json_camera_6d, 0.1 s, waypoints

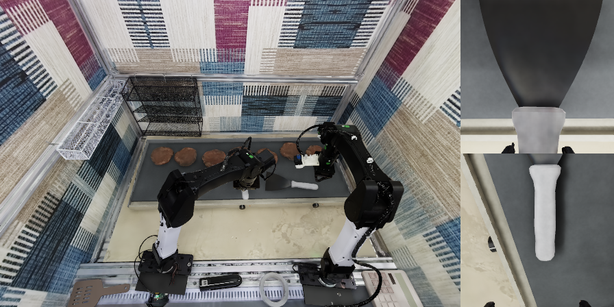R 372 87 828, 1 64 77, 19 -76 63, 54. L 60 135 829, -3 40 92, 100 1 3, 31. Camera 865, 1 -63 -77
{"right": {"position": [0.372, 0.087, 0.828], "rotation": [-0.983, -0.133, 0.129, 0.185, -0.756, 0.628], "gripper": 0.054}, "left": {"position": [0.060, 0.135, 0.829], "rotation": [-0.002, -0.916, 0.400, 1.000, 0.011, 0.029], "gripper": 0.031}}

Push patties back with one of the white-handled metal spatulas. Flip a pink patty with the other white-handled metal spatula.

{"right": {"position": [0.372, 0.087, 0.829], "rotation": [-0.982, -0.135, 0.133, 0.189, -0.754, 0.630], "gripper": 0.055}, "left": {"position": [0.057, 0.132, 0.824], "rotation": [-0.018, -0.923, 0.383, 0.999, -0.002, 0.043], "gripper": 0.000}}
